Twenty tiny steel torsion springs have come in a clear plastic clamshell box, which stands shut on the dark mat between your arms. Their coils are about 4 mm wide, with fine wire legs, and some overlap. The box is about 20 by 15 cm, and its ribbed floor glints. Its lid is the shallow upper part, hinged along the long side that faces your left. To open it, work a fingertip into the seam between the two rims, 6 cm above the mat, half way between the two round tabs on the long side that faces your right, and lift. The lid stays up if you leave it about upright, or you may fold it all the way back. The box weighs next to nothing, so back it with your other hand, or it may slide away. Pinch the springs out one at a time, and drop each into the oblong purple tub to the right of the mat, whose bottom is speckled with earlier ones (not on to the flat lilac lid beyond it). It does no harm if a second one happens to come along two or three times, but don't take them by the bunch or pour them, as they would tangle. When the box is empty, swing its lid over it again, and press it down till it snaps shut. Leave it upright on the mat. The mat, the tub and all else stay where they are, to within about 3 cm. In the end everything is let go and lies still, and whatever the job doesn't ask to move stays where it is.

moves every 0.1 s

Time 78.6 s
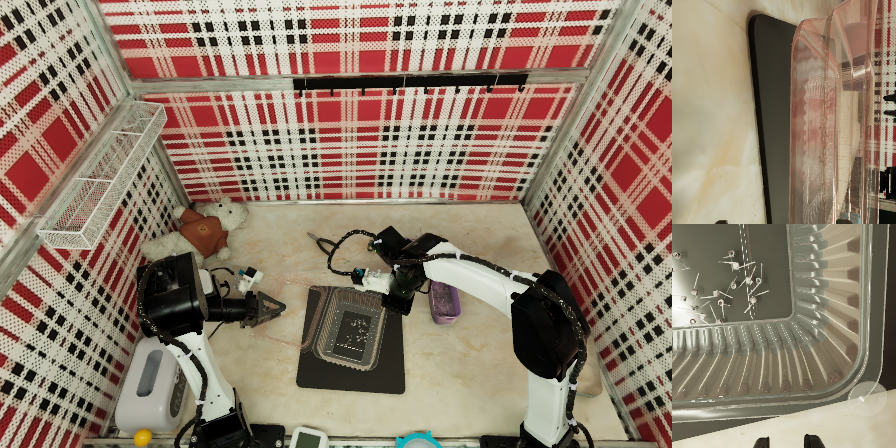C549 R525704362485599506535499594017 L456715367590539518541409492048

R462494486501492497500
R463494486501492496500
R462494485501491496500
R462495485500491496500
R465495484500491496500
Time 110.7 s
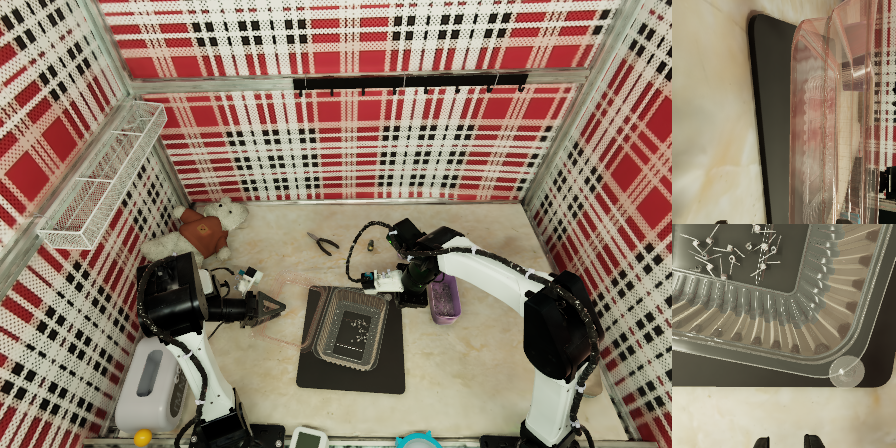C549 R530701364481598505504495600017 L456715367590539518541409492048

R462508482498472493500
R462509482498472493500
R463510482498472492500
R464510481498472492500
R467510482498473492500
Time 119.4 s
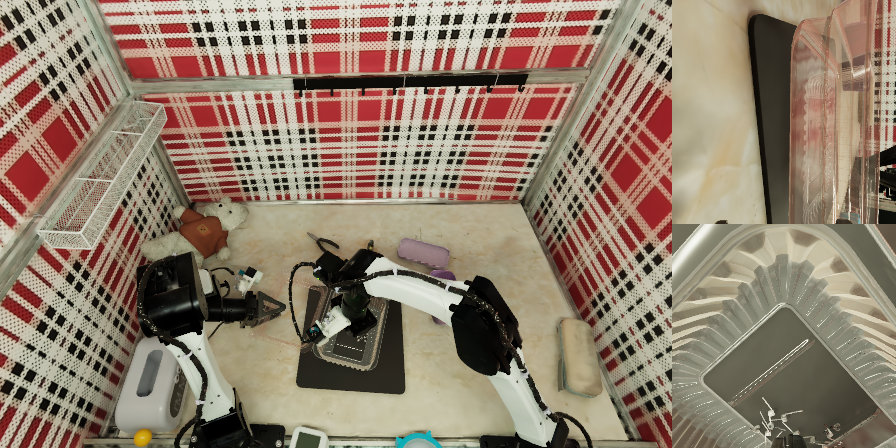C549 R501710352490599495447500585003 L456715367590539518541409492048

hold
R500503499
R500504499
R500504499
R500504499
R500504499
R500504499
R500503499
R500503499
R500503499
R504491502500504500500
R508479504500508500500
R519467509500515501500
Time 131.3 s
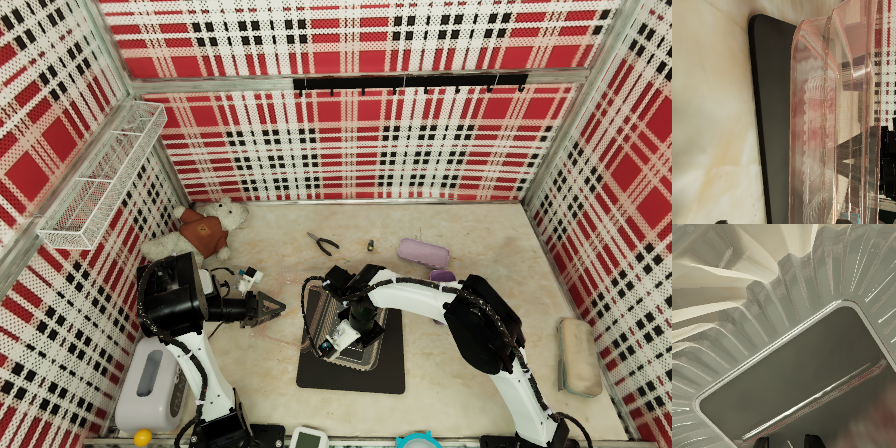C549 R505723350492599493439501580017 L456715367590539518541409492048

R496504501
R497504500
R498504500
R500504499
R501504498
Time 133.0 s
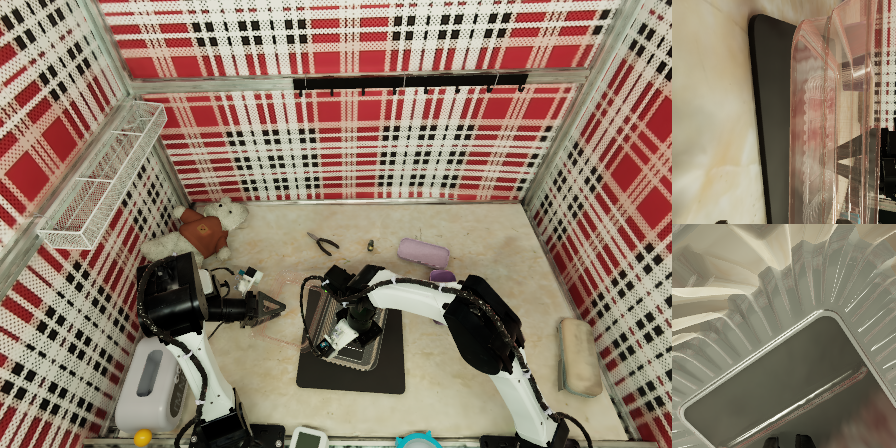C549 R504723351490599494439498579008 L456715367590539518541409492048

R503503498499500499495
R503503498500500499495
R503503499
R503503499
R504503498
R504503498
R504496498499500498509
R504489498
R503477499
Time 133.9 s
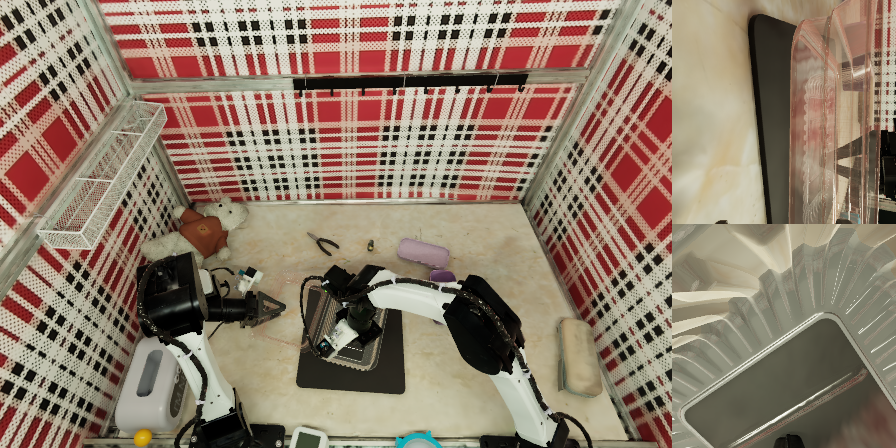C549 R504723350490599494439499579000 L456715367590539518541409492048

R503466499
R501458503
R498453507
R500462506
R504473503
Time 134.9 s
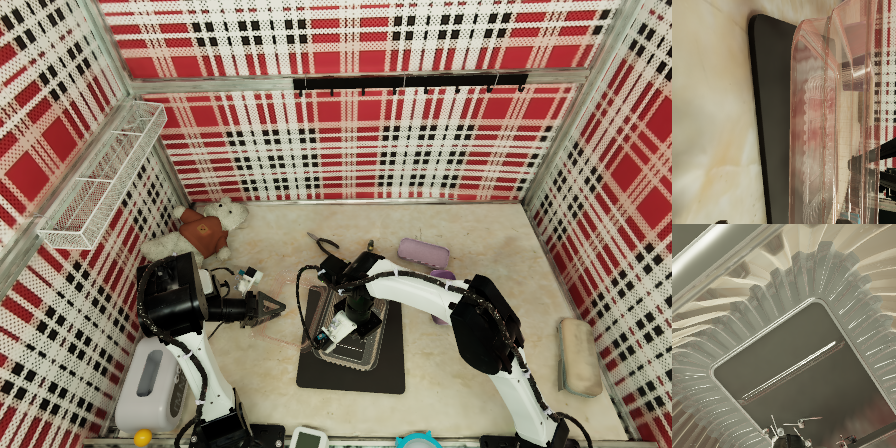C549 R503714351492599491438502579000 L456715367590539518541409492048

R500487503
R500489503
R501491502
R500492503
R500493503
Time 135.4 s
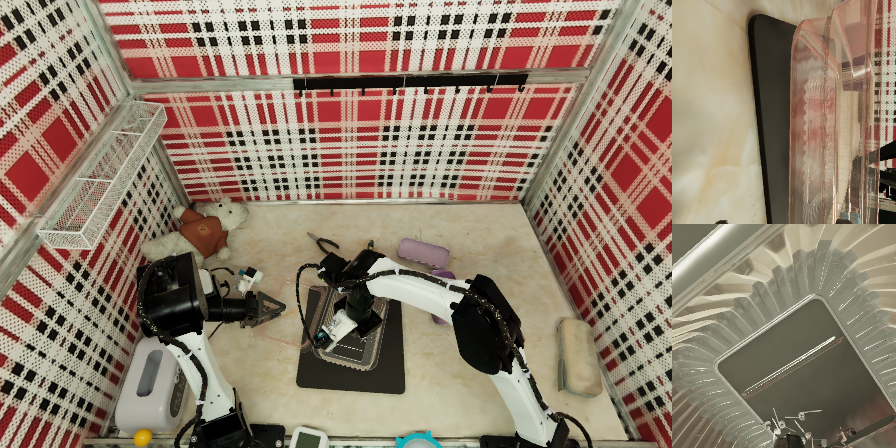C549 R503712351492599491438502579000 L456715367590539518541409492048

R499493502
R499495501
R499498500
hold
hold
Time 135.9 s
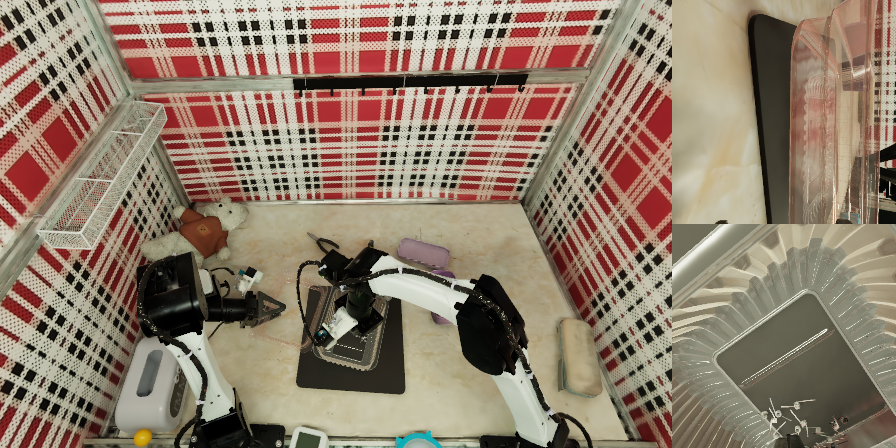C549 R503710351491599493439500579000 L456715367590539518541409492048

hold
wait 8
R505491502500504500500
R509479504500509500500
R517466508500515501500
R525455511500521502500
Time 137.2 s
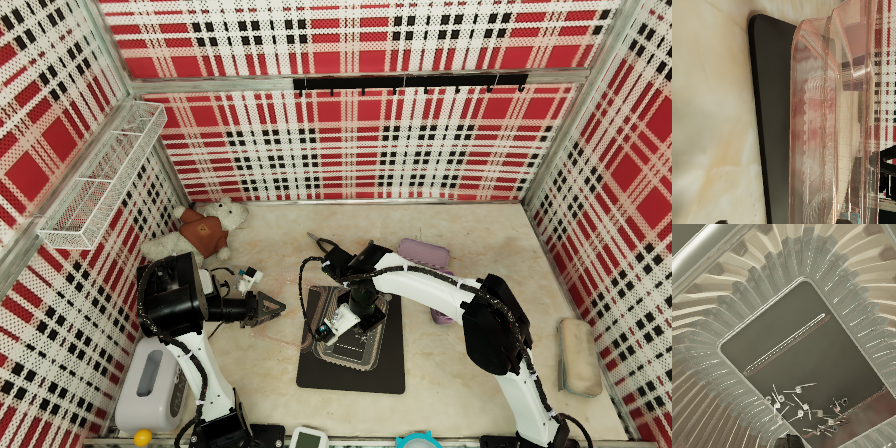C549 R505708352490599493442500582000 L456715367590539518541409492048

R534464516500525502500
R539478517499527502500
R531495510498520500500
R529503511498520501500
R527504515499521502500
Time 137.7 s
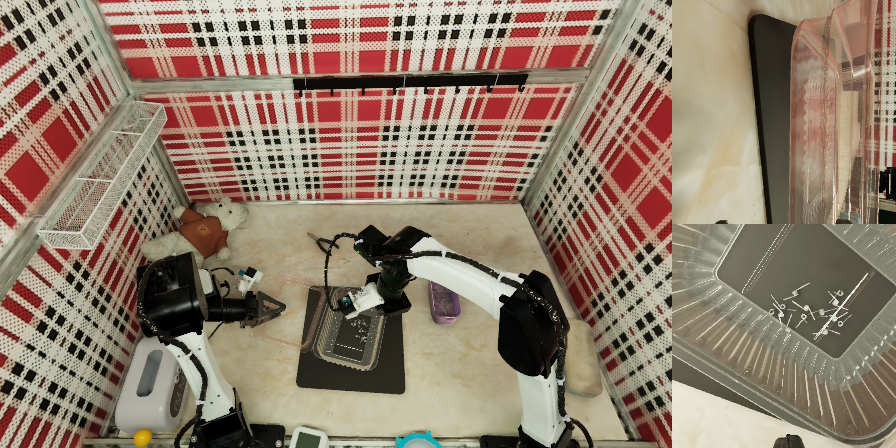C549 R519699357488599498467498594000 L456715367590539518541409492048

R520501512500517503500
R523496518501519504500
R525497519501521505500
R520498514501517504500
R524499516500519504500
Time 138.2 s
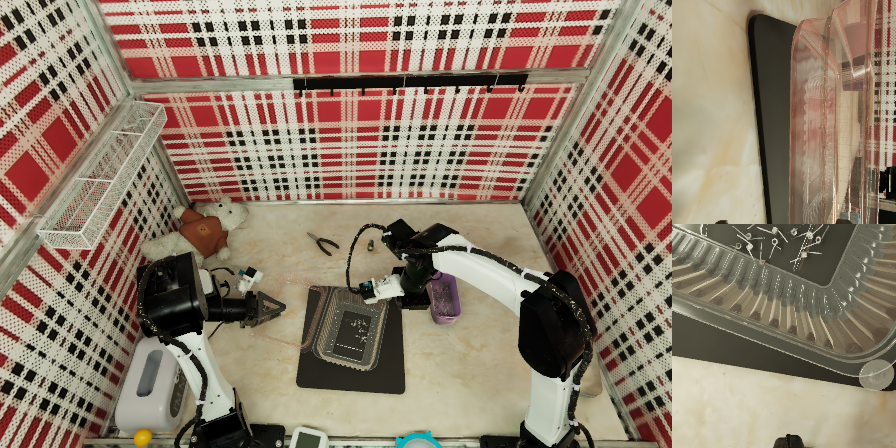C549 R533700362486599501492498600000 L456715367590539518541409492048

R525499518501520505500
R519499513500516504500
R524499515501519504500
R525498518501520505500
R519499513500516504500
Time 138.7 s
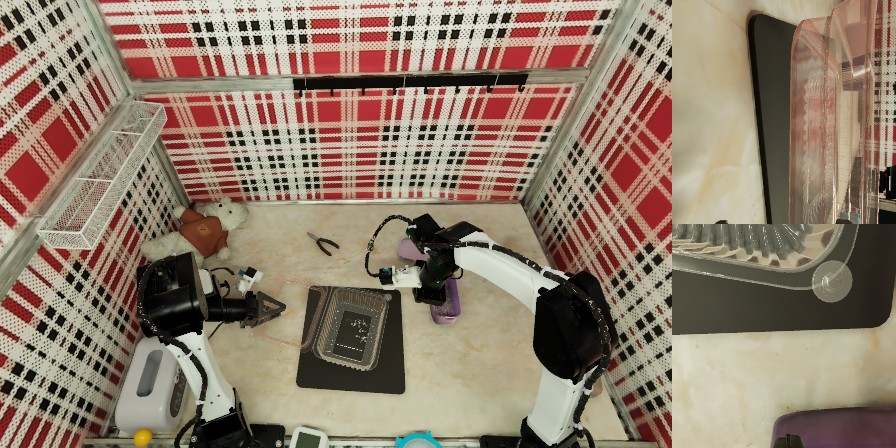C549 R545701367485599505515498599000 L456715367590539518541409492048

R524498516501518504500
R526499517501520505500
R520499513501516504500
R524498516501519505500
R524499518501519505500
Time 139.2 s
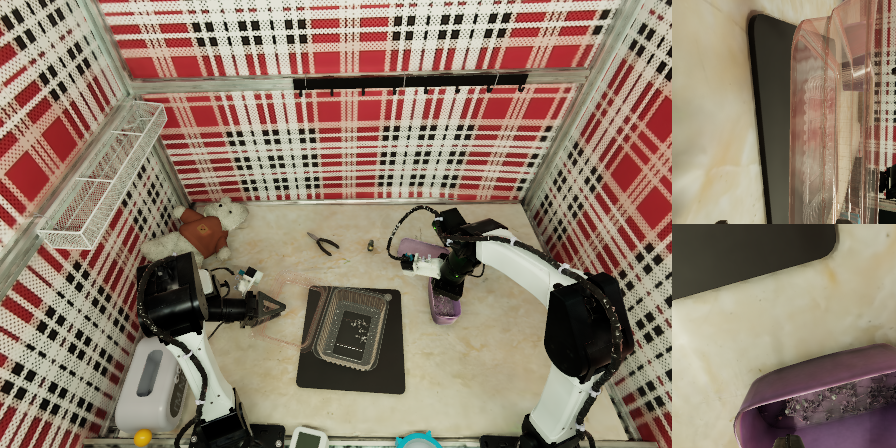C549 R557701371485598509537497593000 L456715367590539518541409492048

R519500514500516504500
R516507513501516504500
R510513510501515504500
R508516508501514504500
R506513510501513504500
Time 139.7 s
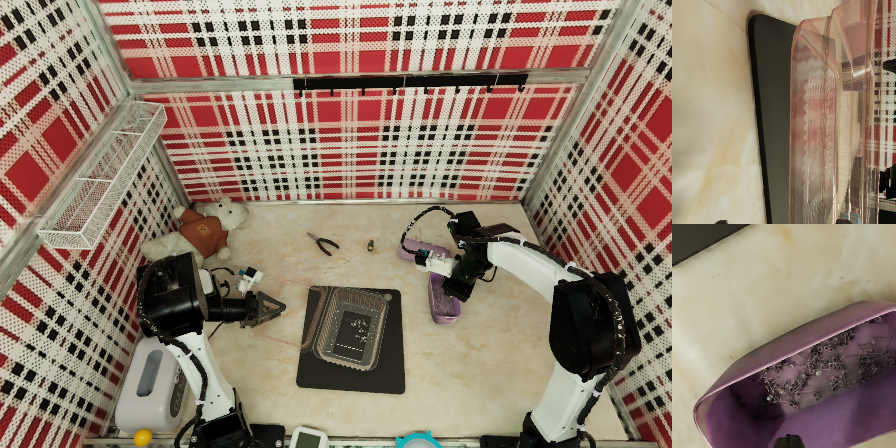C549 R564706373486598510553499585000 L456715367590539518541409492048

R504510511502511504500
R500510509502508504500
R499511506501507503500
R498511506501506503500
R499510507501506503500
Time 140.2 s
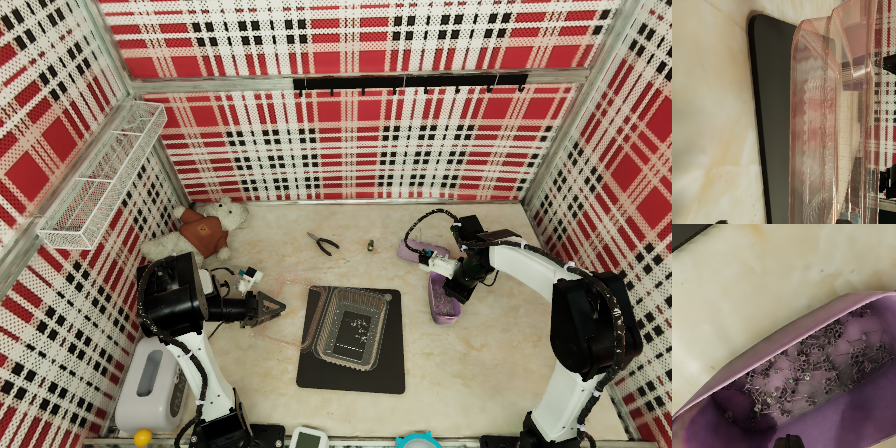C549 R565709374485598513560498580000 L456715367590539518541409492048

R499511506501506503500
R499511506500505502500
R499509505500504502517
R498506505500503502517
R499507504499503502509
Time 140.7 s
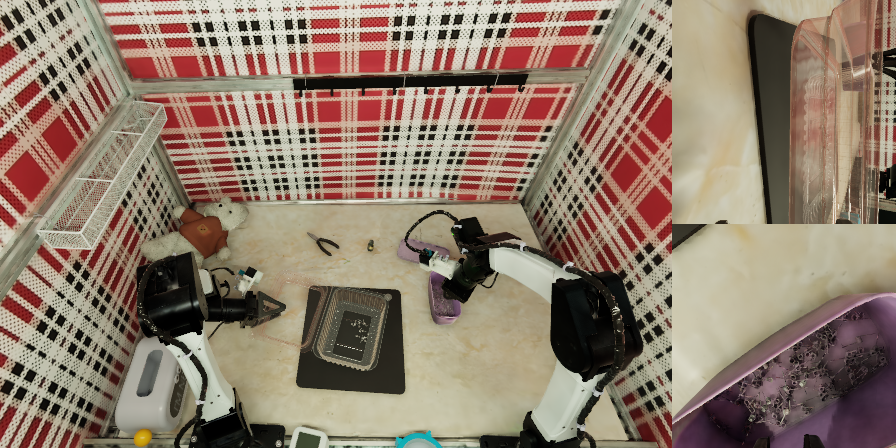C549 R565711375485598515562497578017 L456715367590539518541409492048

R499507503499502502500
R499507502
R499507502
R499506501
R499505501
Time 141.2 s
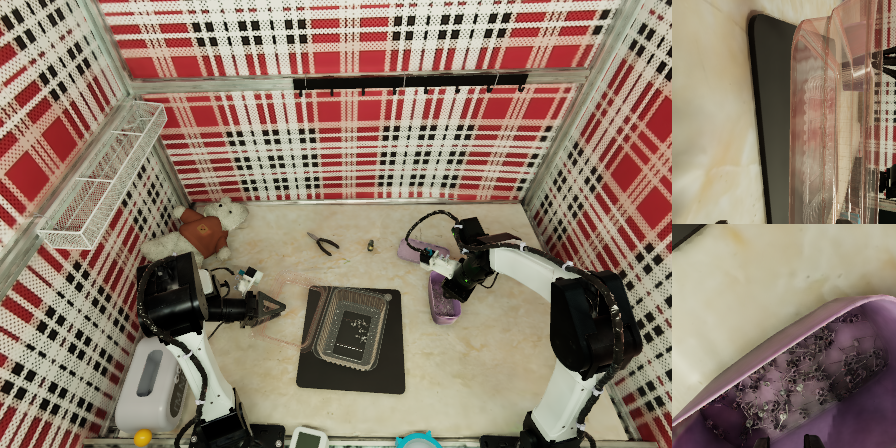C549 R565711376484597516563498578017 L456715367590539518541409492048

R499504500
R499502500
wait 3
R496489499500499499500
R493478497500498499500
R481472494499496498500
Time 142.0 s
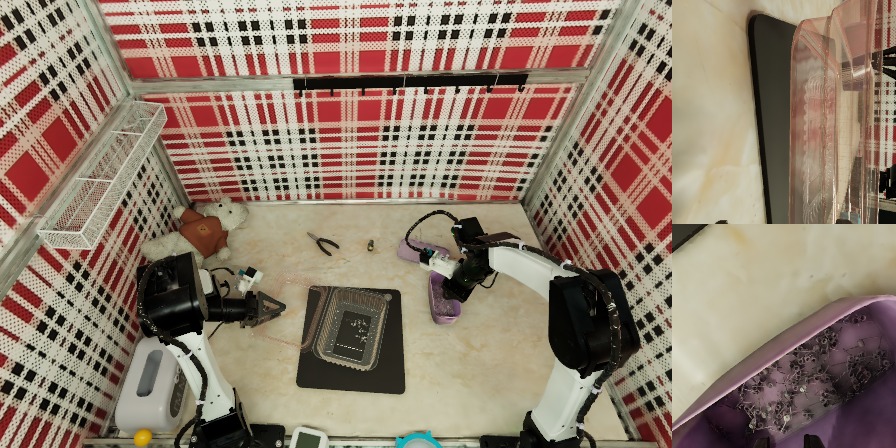C549 R565711375483598514563500577017 L456715367590539518541409492048

R469469490500493498500
R465472487500492497500
R464480484500493496500
R466486484500494496500
R464490485500494495500
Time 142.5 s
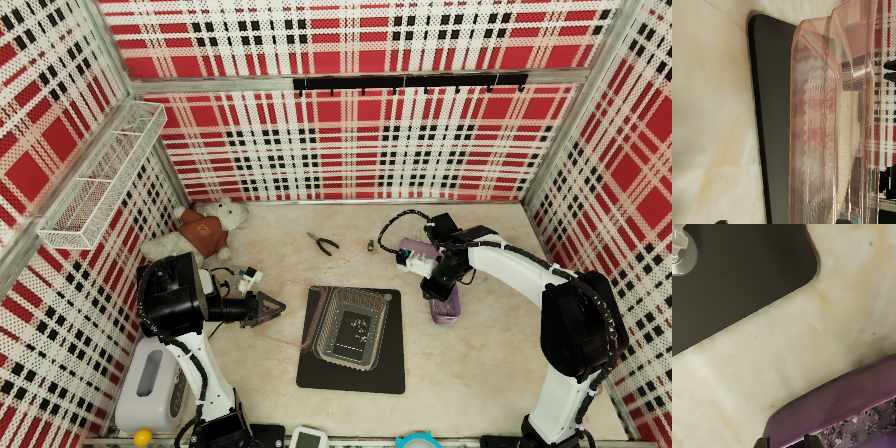C549 R549704371483598511554500584017 L456715367590539518541409492048

R462493486500494495500
R461495487500494495500
R462497486500495495500
R462496486500495495500
R462495486500494496500
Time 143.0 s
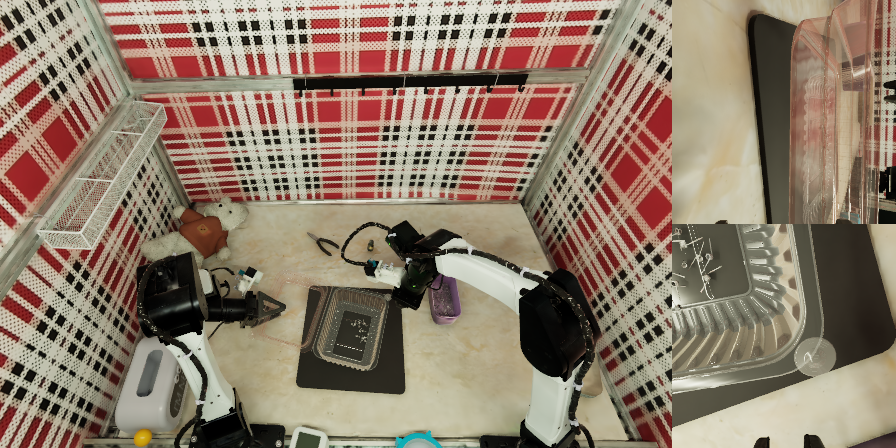C549 R531704366485599508545500589017 L456715367590539518541409492048

R462495487500494496500
R462495487500494495500
R462496486500494495500
R463496486500494495500
R477497489500496496500
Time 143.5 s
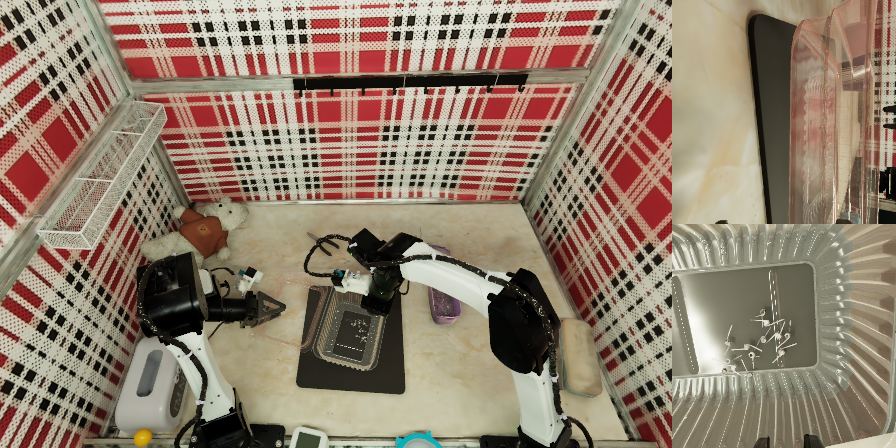C549 R515704362487599505536500593017 L456715367590539518541409492048

R483501490501497496500
R487504491501498496500
R486505492501498496500
R484505492502498497500
R490501495502498498500
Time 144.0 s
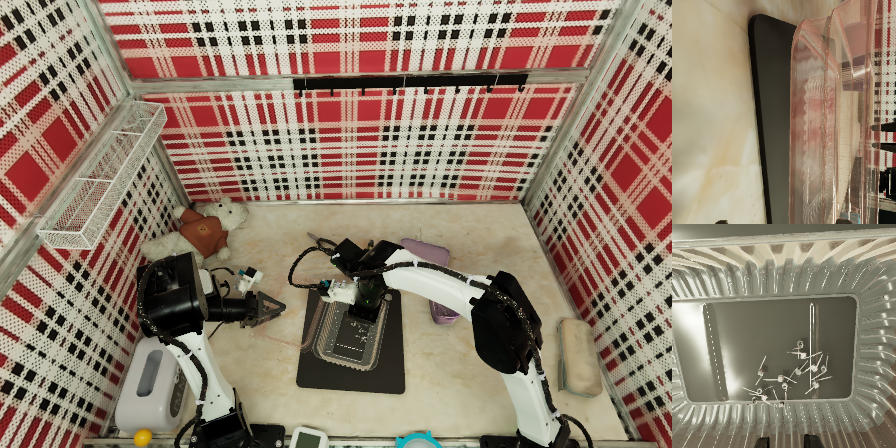C549 R508708357489599503533501594017 L456715367590539518541409492048

R493501498502499498500
R495501500
R495504500503500499500
R494505498503499499500
R495507497503499499500
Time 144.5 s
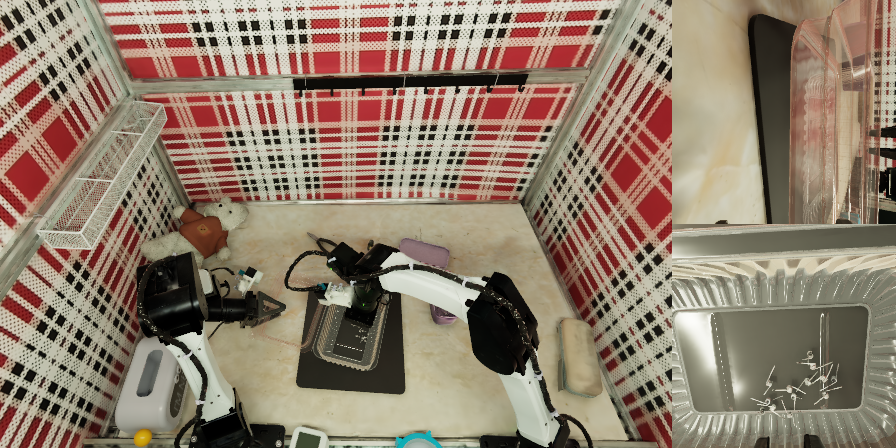C549 R506709357489599503533500594017 L456715367590539518541409492048

R497509496
R498509497
R499505499
R499503500
R500503499502499498500
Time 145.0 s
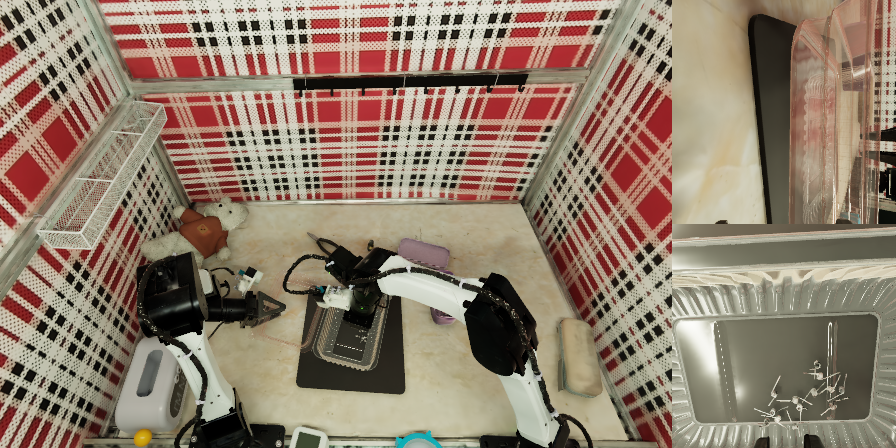C549 R505711356489599504533500594017 L456715367590539518541409492048

R500503499501499497500
R501503499501499497500
R501502499
hold
R499497501
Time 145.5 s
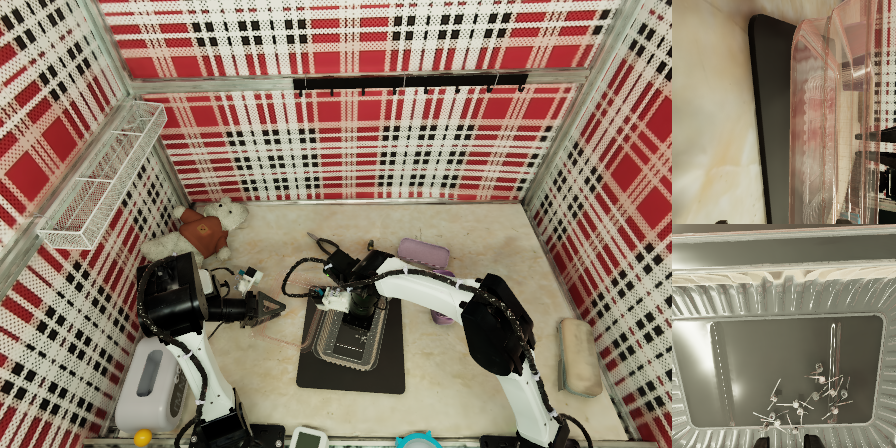C549 R505712356491600504532499595017 L456715367590539518541409492048

R499497501
R499497500
R499497500
R499497500
R499498500
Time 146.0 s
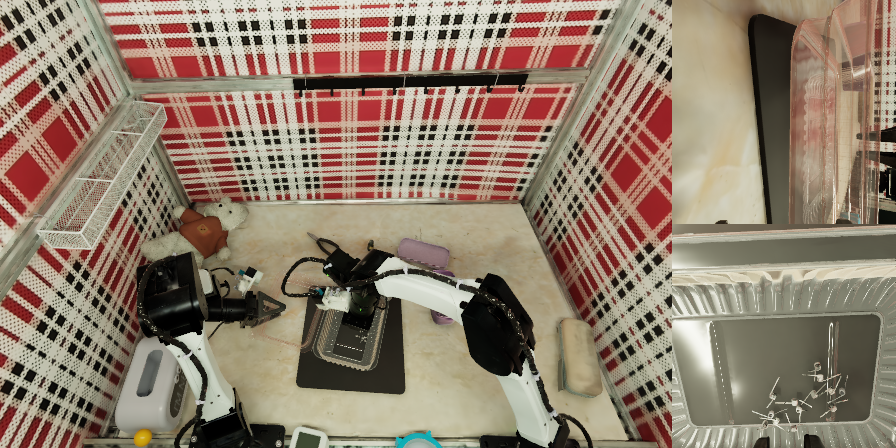C549 R505711356491600505532498595017 L456715367590539518541409492048

hold
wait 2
R498509498
R497517497
R497518497
R499524496
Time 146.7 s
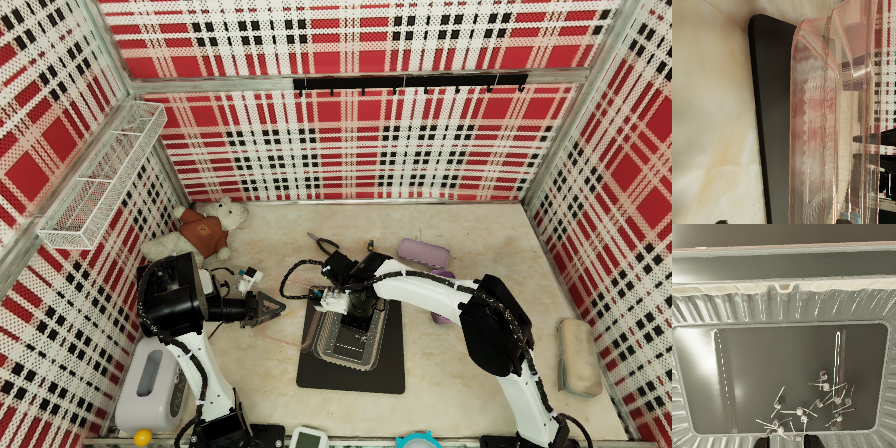C549 R504713355491599505531498595017 L456715367590539518541409492048

R500525497
R500524497
R499522498
R499517498
R500516499
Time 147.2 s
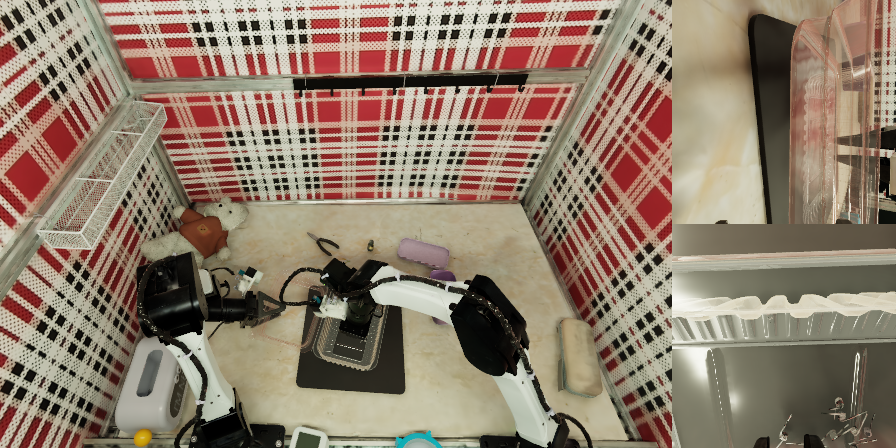C549 R503719355491600505531498595017 L456715367590539518541409492048

R501516498
R502518498
R503519498
R503516498
R503513498
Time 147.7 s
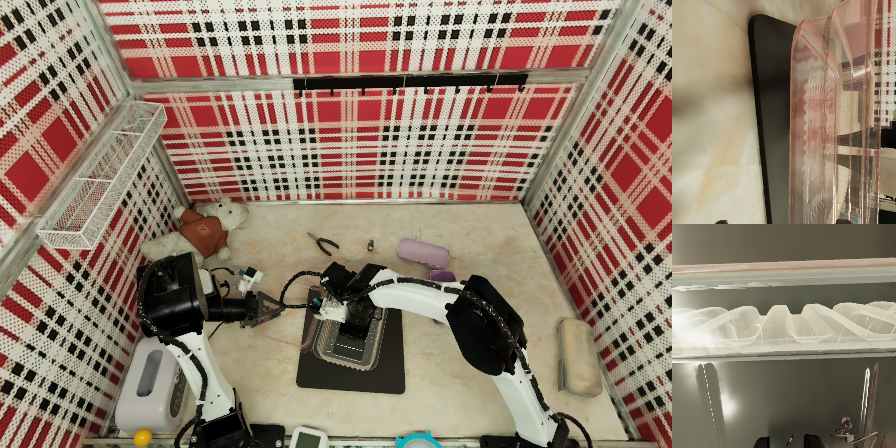C549 R503722355491599505532498595017 L456715367590539518541409492048

R503510498
R503509498
R503509498
R503509498
R503507498
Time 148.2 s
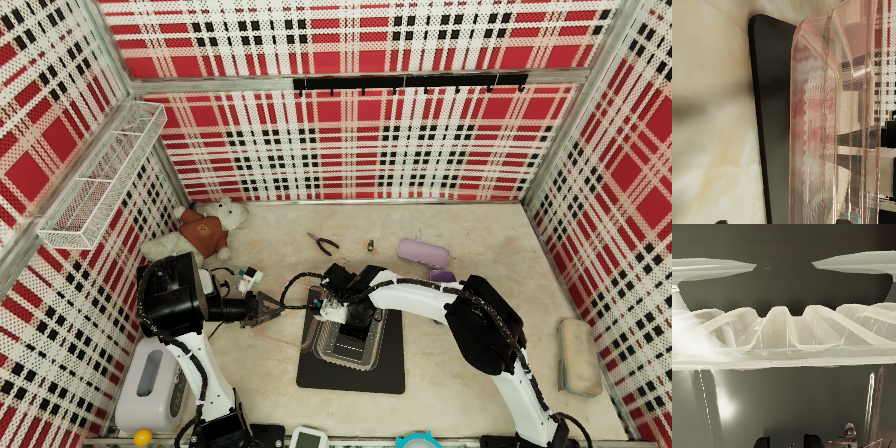C549 R503723355491599505532498595017 L456715367590539518541409492048

R502505499
R502504499
R502504499
R502504499
R502504499
R502504499
R502504499
R502504499
R502504499
R502504499
R502504499
R502504499500500500495
R502503499500500500495
R502504499500500500495
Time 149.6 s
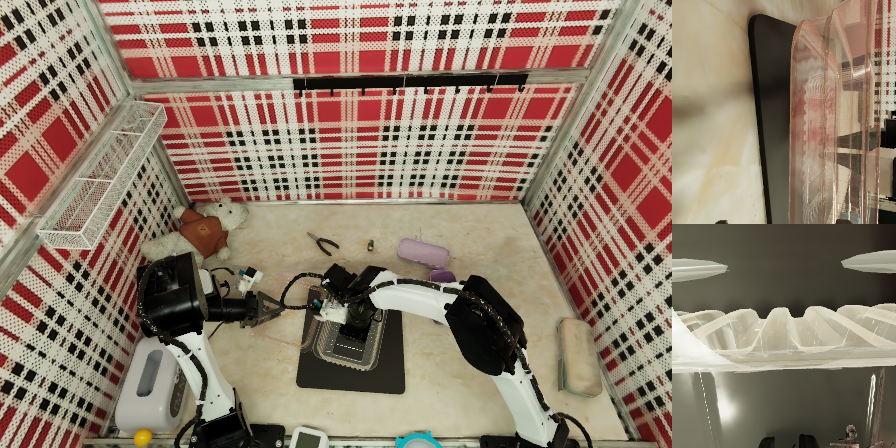C549 R503723355490599505532498595012 L456715367590539518541409492048

R502504499500500499495
R503504499500500499495
R503504499500500499495
R504504499499500499495
R505504499
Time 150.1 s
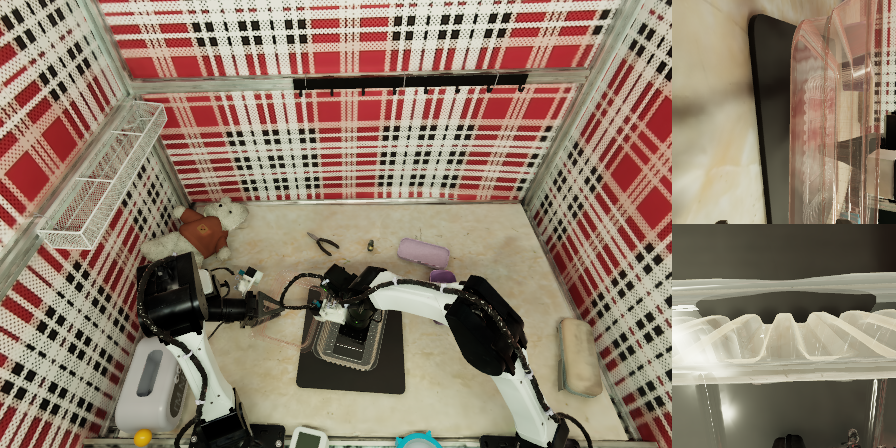C549 R503723354490599505532498595001 L456715367590539518541409492048

R505504499
R504504499
R505497499499500498509
R504489499
R504478499
R503466500
R501459502
R498454505
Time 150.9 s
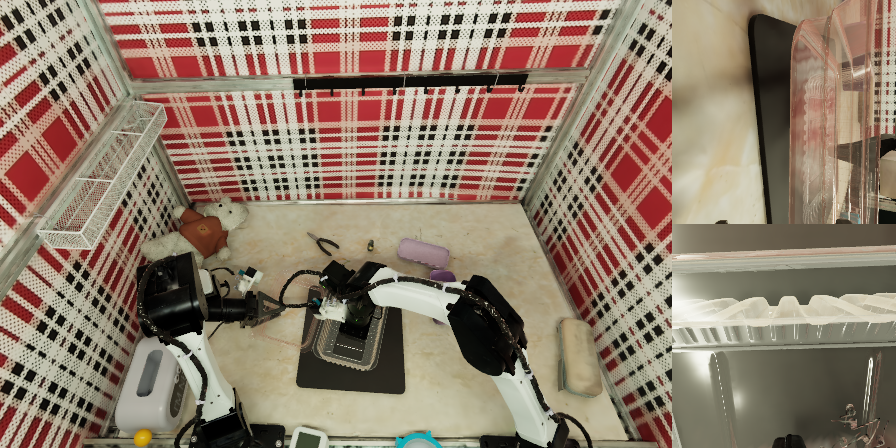C549 R503719354492600503532499595002 L456715367590539518541409492048

R499462504
R501470503
R502477502
R501478503
R500477504503500503500
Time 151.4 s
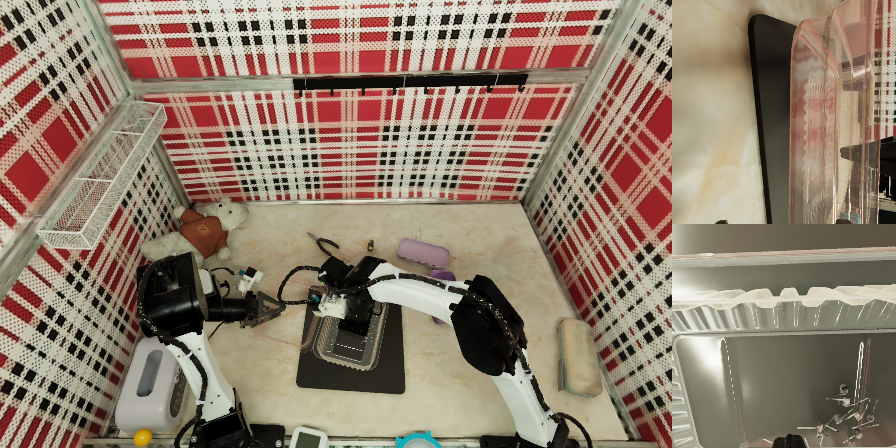C549 R504716354494600502532500595002 L456715367590539518541409492048

R499477504503500503500
R498478505503500503500
R497480505503500503500
R497487503502500503500
R500496500
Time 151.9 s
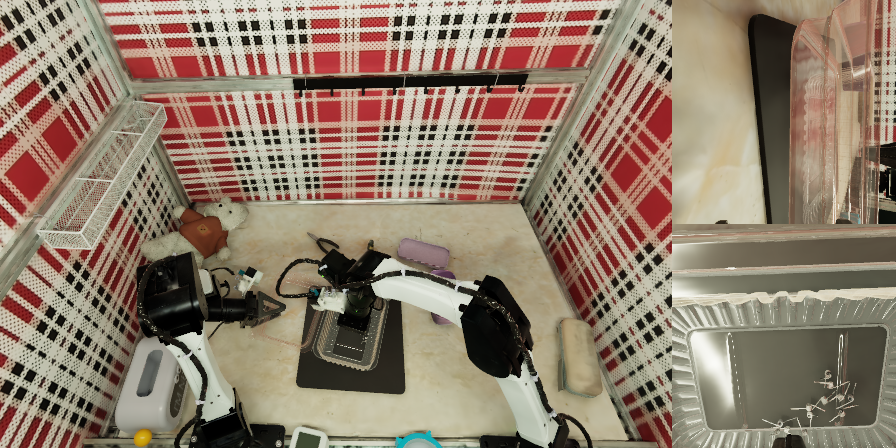C549 R503710355491599505532498595002 L456715367590539518541409492048

R501503499
R501505499
R501505499
R501505499
R501505499
R501504499
R502505499
R501504499
R501503499
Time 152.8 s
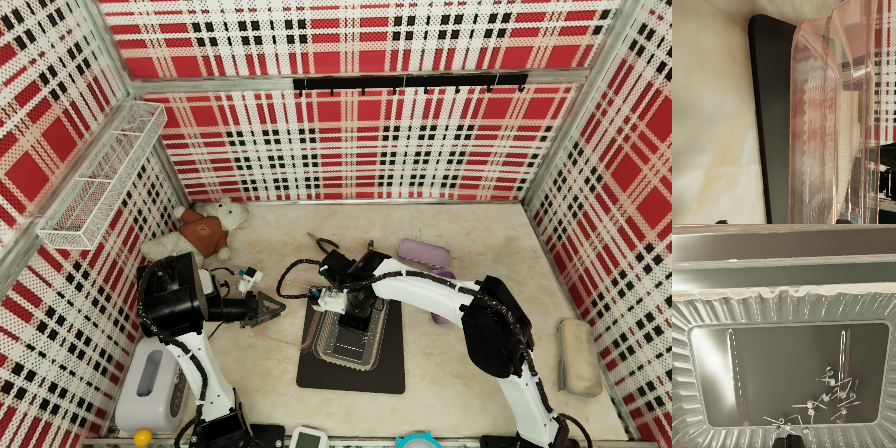C549 R503710354491599505532498595002 L456715367590539518541409492048

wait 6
R504490502500501500500
R508479504500502500500
R521467510501505502500
R532454516502507503500
R539458519504508505500
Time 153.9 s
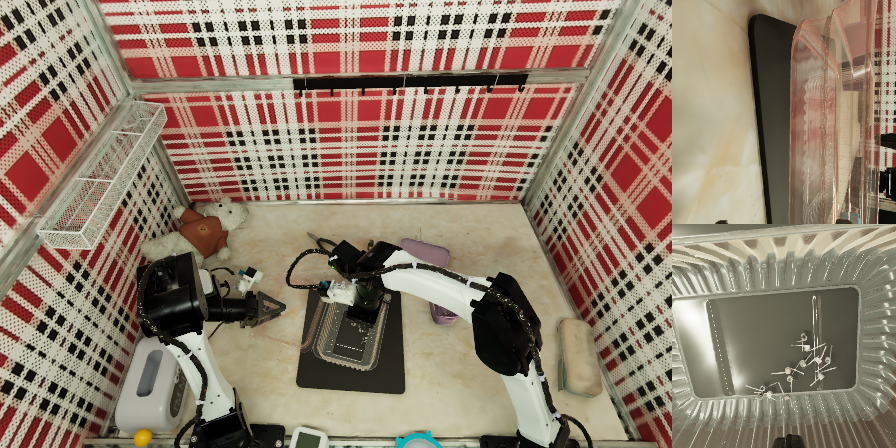C549 R510704358491599505538499593002 L456715367590539518541409492048

R543471517504507504500
R543488513502505503500
R525496509
R522497512502501503500
R524493515504502505500
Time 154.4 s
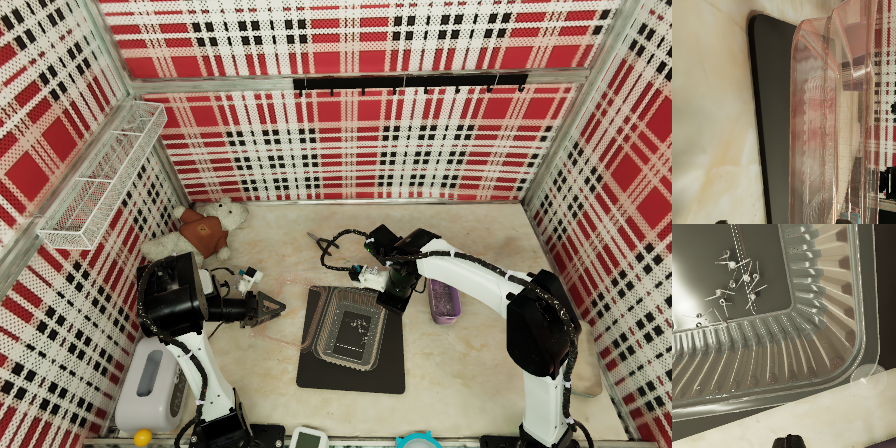C549 R526702362491599505546499589002 L456715367590539518541409492048

R532492517504503505500
R523489515505503505500
R522489517505502505500
R524492516505502505500
R532494517504503505500
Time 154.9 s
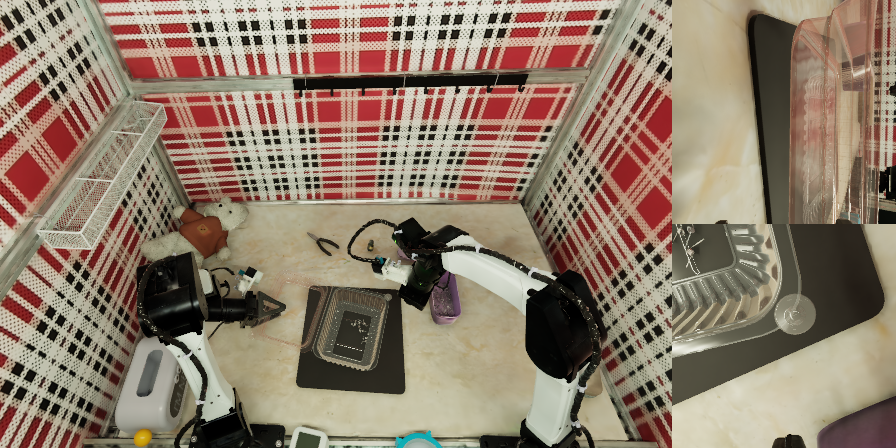C549 R540702366489599507553500585002 L456715367590539518541409492048

R524493514504502504500
R523491516505502504500
R524492516505501504500
R532493517505503504500
R525493514505502503500
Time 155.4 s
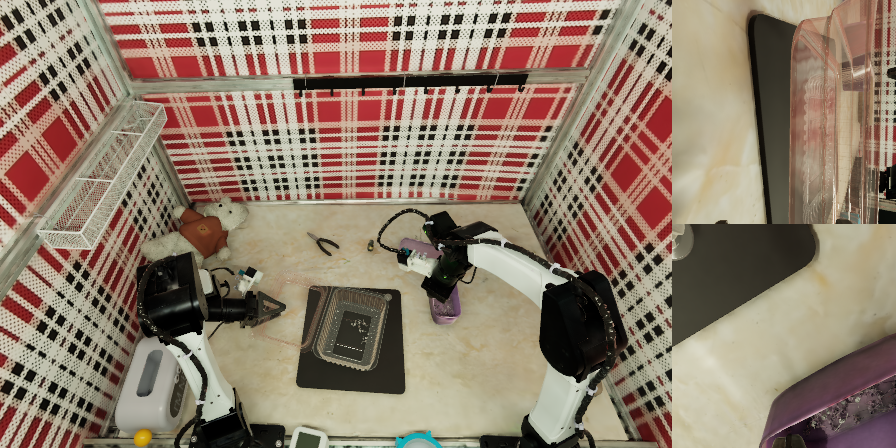C549 R554703371487599509560500580002 L456715367590539518541409492048

R519499513505502503500
R513504511505501504500
R514508511504501504500
R515506512504502503500
R509502512505501503500
